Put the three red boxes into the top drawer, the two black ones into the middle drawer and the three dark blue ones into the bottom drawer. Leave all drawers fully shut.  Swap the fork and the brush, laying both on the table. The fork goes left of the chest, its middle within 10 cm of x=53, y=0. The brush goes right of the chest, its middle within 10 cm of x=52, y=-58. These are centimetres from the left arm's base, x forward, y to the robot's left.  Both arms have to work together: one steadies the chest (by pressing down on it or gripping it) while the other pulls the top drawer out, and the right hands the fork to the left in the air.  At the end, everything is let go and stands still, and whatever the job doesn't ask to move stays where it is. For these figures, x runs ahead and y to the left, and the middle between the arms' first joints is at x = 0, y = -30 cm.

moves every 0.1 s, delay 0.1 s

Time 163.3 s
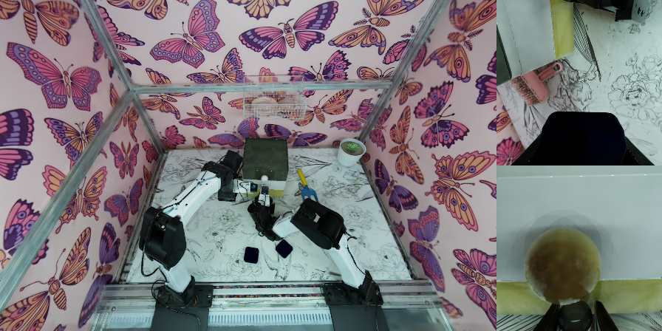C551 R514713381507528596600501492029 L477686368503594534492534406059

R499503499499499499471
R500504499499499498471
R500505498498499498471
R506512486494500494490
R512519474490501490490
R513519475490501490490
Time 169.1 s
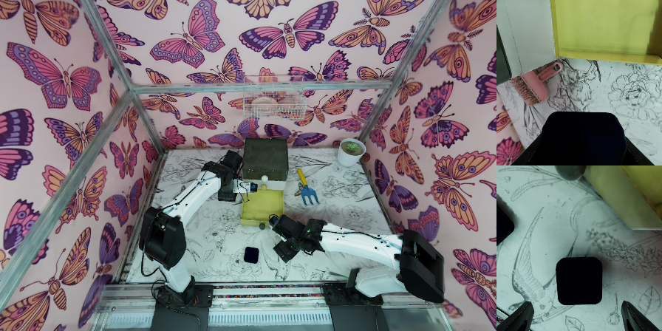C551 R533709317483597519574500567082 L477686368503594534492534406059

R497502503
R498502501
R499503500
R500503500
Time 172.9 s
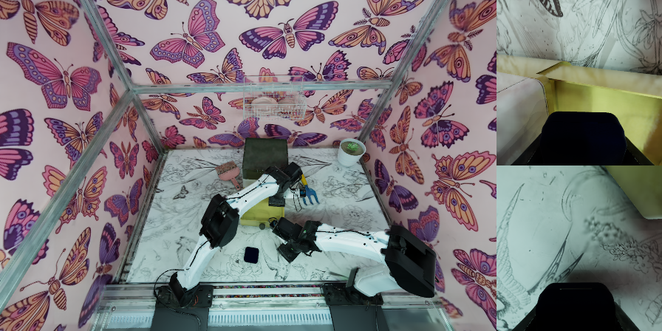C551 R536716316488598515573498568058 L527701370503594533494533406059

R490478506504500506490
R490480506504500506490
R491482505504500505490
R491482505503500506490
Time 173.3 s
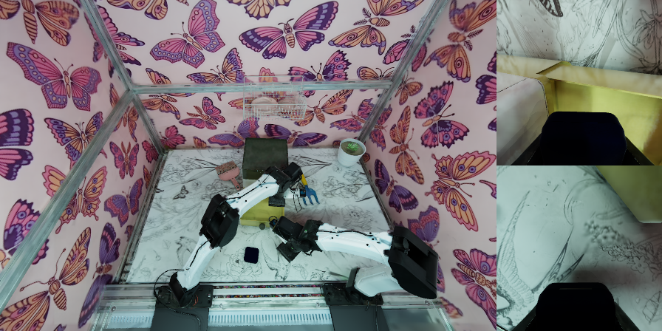C551 R535714317487598516573499568058 L527701370503594533494533406059

R491483505503500506490
R490483505503500506490
R491485505503500505490
R494490504502500503490
R498497501
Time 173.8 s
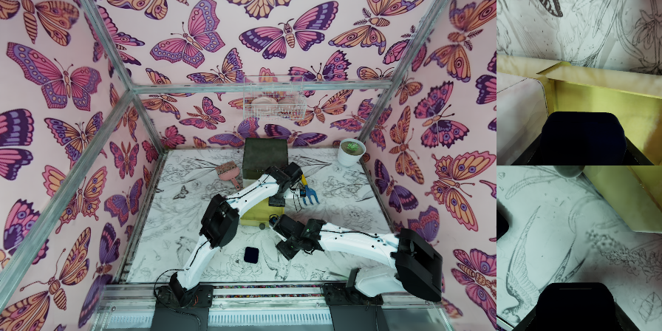C551 R533710318482597519573500568058 L527701370503594533494533406059

hold
hold
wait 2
L501503502501501499490
L503507504503501498490
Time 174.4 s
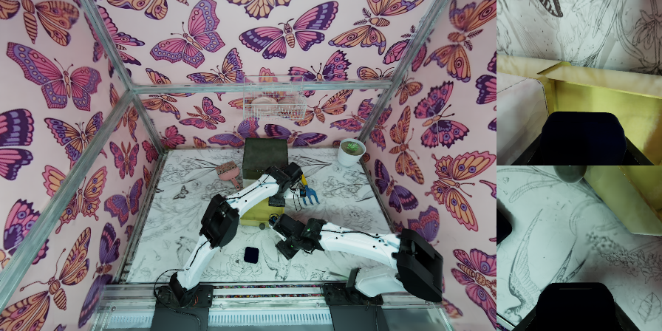C551 R533710318483597519573500568058 L527701370503594533494533406059

L504516505503501498490
L505519506503501498490
L505518506503501497490
L504519505502501498490
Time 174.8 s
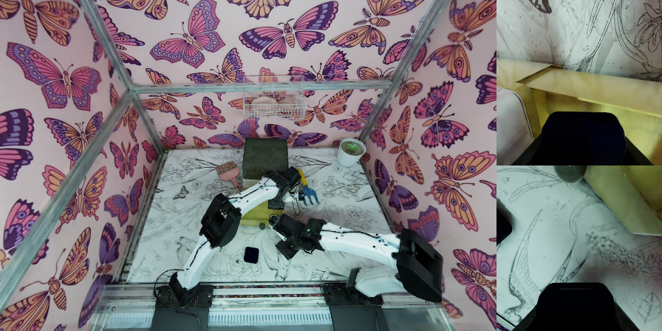C551 R533710318483597519573500568058 L527709370503594534494534406059

L502521503
L502521503
L500520501500501500490
L498518500499501501490
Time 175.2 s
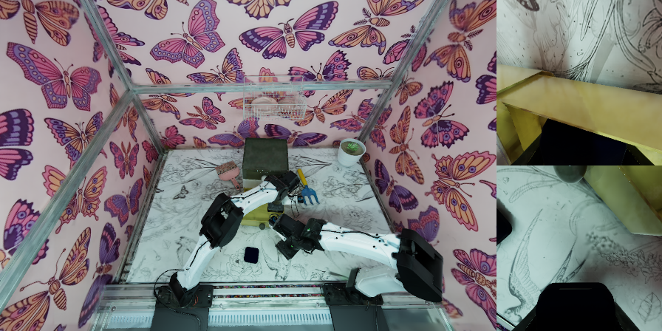C551 R533710318483597519573500568058 L527715370504594534494534406059

L499512500
L498511500498501502490
L498509499498501502514
L498509500498501502510
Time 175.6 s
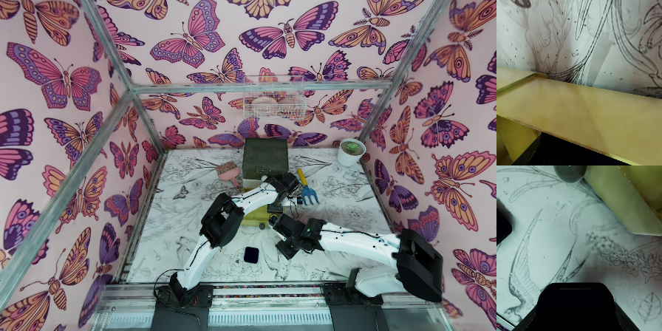C551 R533710318483597519573500568058 L527716370504594534494534406059

L498507500499501502509
L498507500
L498507500
L498506500
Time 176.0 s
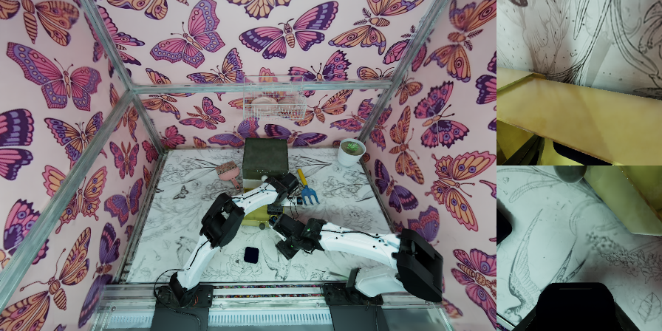C551 R533710318483597519573500568058 L526717370503594534494534406069

L498502499498500502500
L497499497498500503500
L493485495497500503500
L490470492497500504500
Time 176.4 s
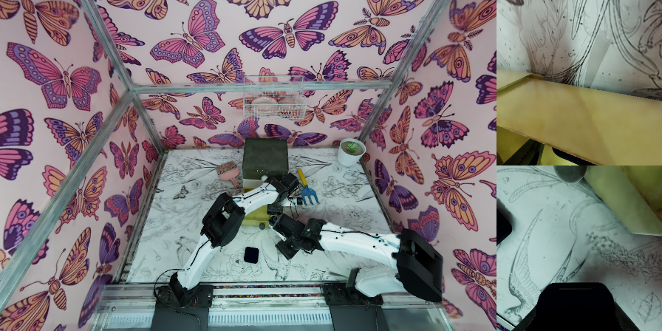C551 R533710318483597519573500568058 L526717369502595532493532406069

L491469494497500503500
L495458496499498499500
L496451495501496496500
L497448495501494494500
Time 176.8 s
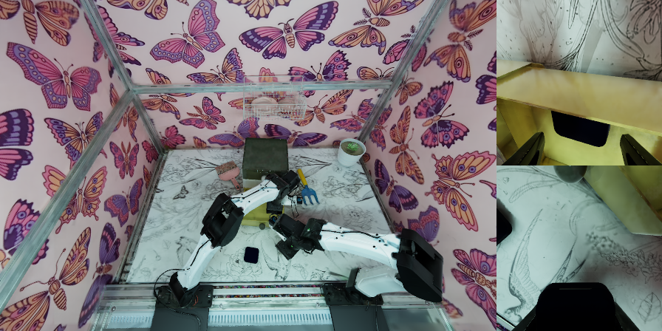C551 R533710318483597519573500568058 L524711368498596529492529405069

L491446489502487490500
L486447484503481487500
L478449476501476486500
L474454472499474486500
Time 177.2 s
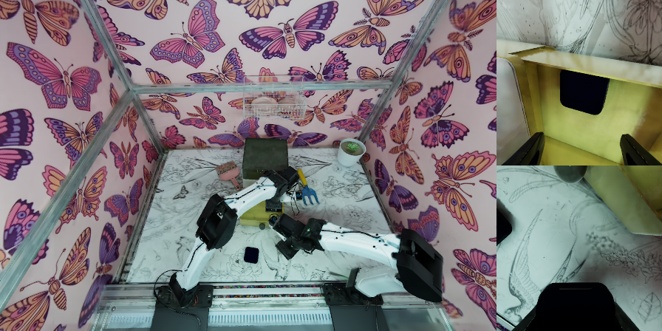C551 R533710318483597519573500568058 L520701364500595530506530405069

L481464478499479488500
L479467476498478489500
L477467475497477489500
L479471478497480491500
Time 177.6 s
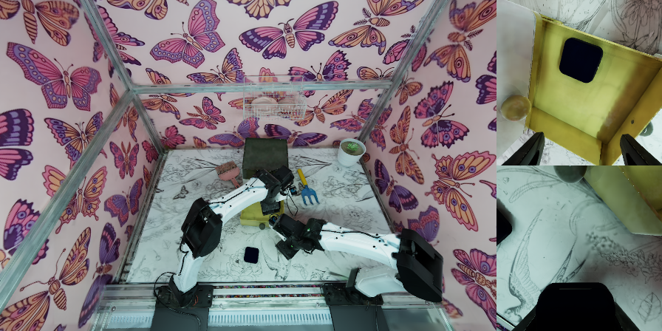C551 R533710318483597519573500568058 L514693357501596529528528408069

L478466477498479490500
L476465475498477489500
L478472477498481491500
L477469476498480490500
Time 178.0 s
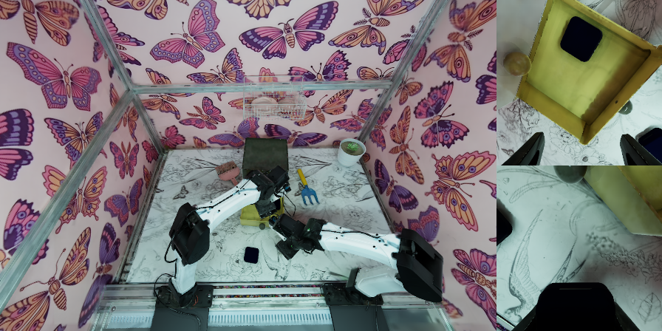C551 R533710318483597519573500568058 L508686351502596528546524414069

L475467474498478490500
L478473477498481492500
L476470475498479491500
L474469473498477490500
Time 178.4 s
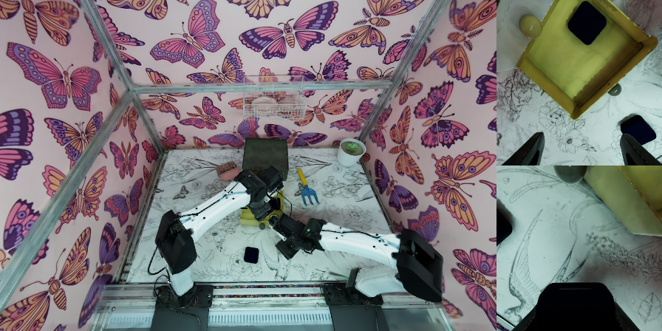C551 R533710318482597519573500568058 L503679346504596528561520423069

L478476477498481492500
L477474475498479491500
L478474474498477489500
R501500499 L477482469497474489515
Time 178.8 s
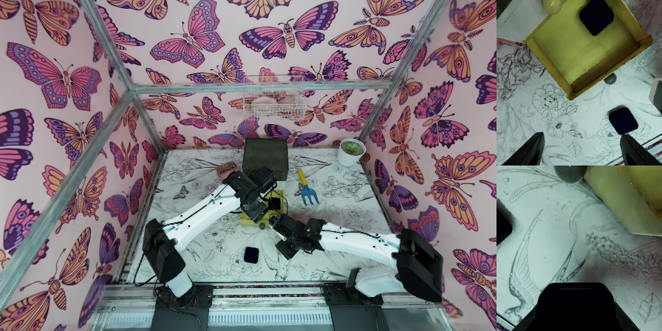C551 R533710318482597519573500568058 L498673340505596527576514436069

R501500498500499499490 L478488467497472488515
R495499505499494498490 L484504465496472489509
R489497512498489496490 L489517464495472490500
R488496513498489497490 L495516473496478491500
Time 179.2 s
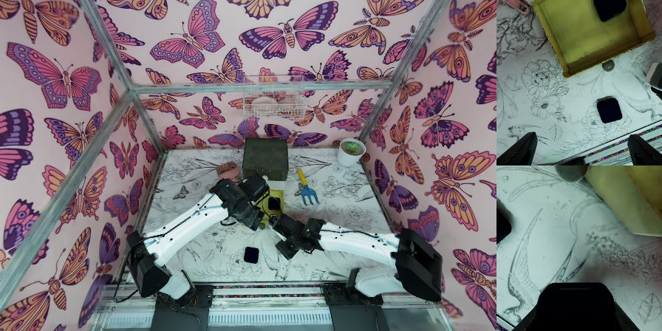C551 R532711319484597517571499571058 L492675330505597525590506456083

R482488521499485498490 L498517477496479492500
R479483525499482499490 L499518479497479492500
R477482527499481499490 L498519477496480494500
R477482527499480499490 L496521474495481495500
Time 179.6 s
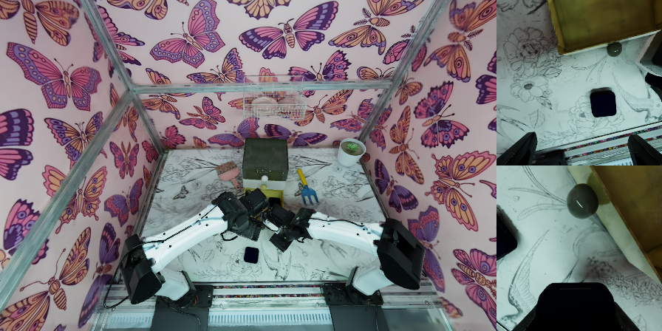C551 R525708328483598514561499579058 L490684322502598519596503473083

R480484523498479498490 L496521473495481494500
R480484524497479498490 L493524469494481495500
R487488515497484498490 L495514478496485495500
R486489516497483498490 L498504487498490495500
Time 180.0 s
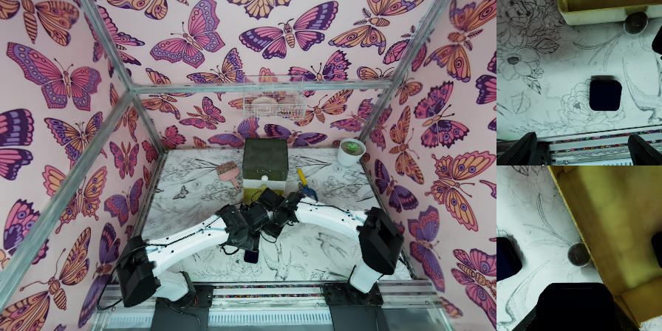C551 R517703337481598511547499588058 L488693313499599513599502487083

R484489518497481498490 L500496495500495496500
R479488524497480499490 L498494495500498497500
R478489528499480500490 L496495494
R480491524499480501490 L496494495
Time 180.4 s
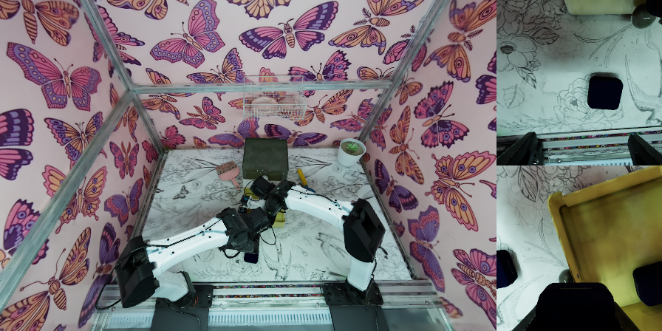C551 R510701346480598508532499595058 L489694313501599513600500490083

R481493521499481501490 L496494495
R486495515499484501490 L496495495
R489500511498487500490 L496495495
R492504508498490500490 L496495495
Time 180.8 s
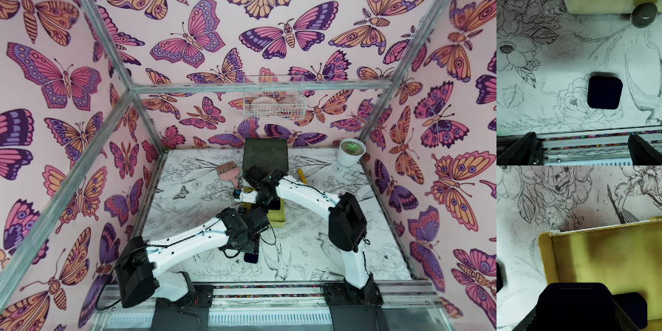C551 R504699353477597506518498598058 L489693313501599513600500490083

R493505507498492500490 L496495496
R494506506498493500490 L497498497
R495504506499494501490 L497500498
R495502506499495501490 L498501498
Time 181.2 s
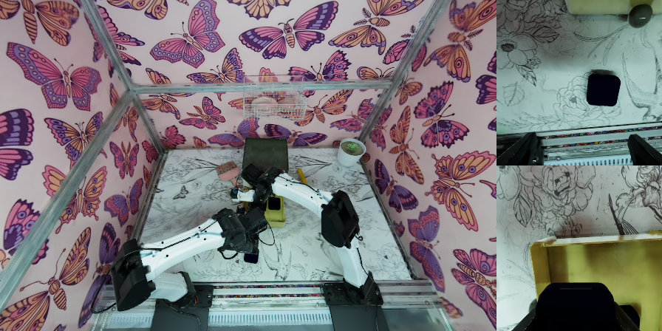C551 R501702356477597504512498599058 L488692312503599513600498491083

R495502506499495501490
R493501507499496502490
R494502506499496501490
R497501503498497501490
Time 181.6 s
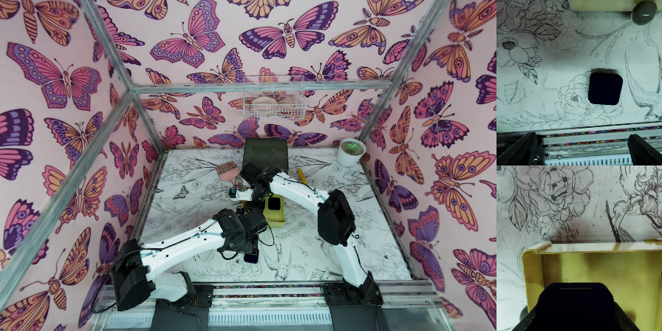C551 R500703358476597504509498600058 L488692312502599513600499491083

R498500502
hold
hold
hold
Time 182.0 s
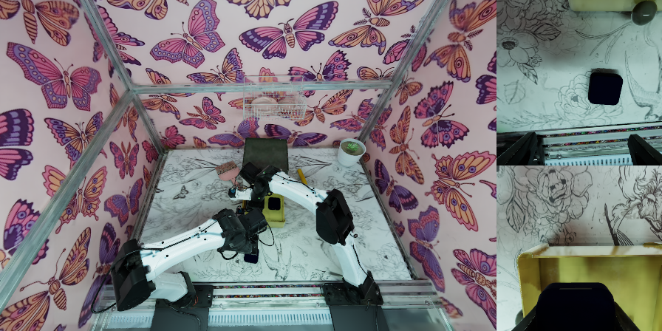C551 R499703358476597504508498600058 L488692312502599513600499491083

hold
hold
hold
hold
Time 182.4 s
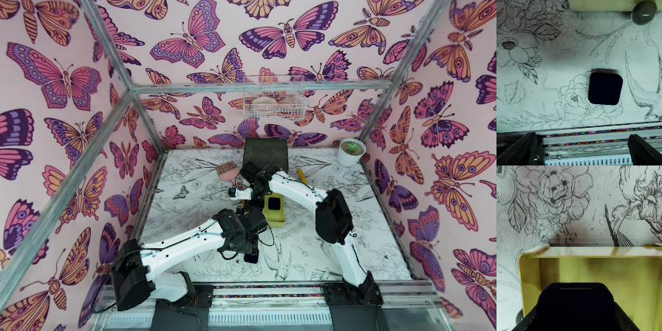C551 R499703358475597503507499600058 L488692312502599513600499491083

hold
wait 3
R498506503501500501490 L501500501
R497512505 L501501501
R495519506502500502490 L501500501
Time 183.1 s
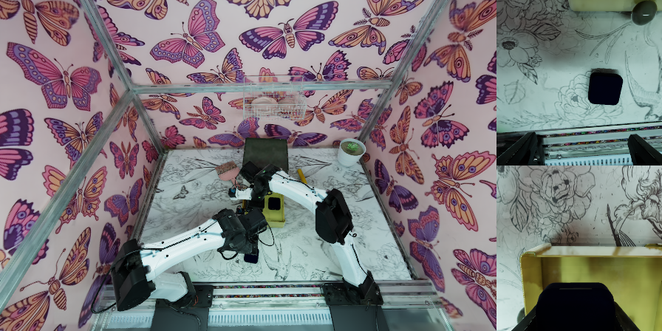C551 R499703358475597502507499600058 L488692312502599513600499491083

R496526506503500502490
R498530503
R498531503
R499530503501500501490
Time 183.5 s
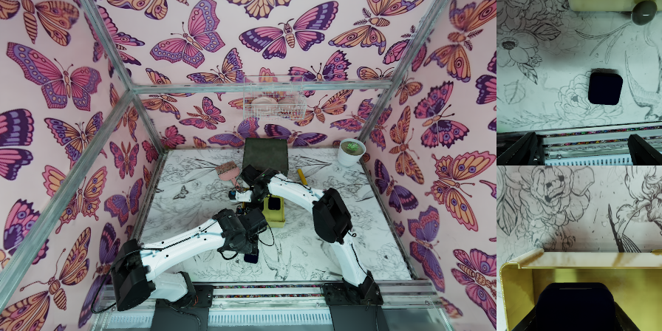C551 R498711359474597503507499600058 L488692312502599513600499491083

R500530502501500500490
R502526499500500499490
R504522497499500498490
R504514497
